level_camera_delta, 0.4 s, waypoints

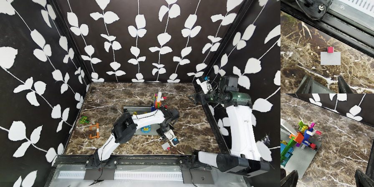R 344 539 431, -33 69 65, 90 2 44, 87. L 188 791 252, 24 90 -37, -88 3 -48, 38. Camera 883, 1 77 63, 100 -1 0

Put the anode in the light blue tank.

R500500500500500500501 L500514491492502499499
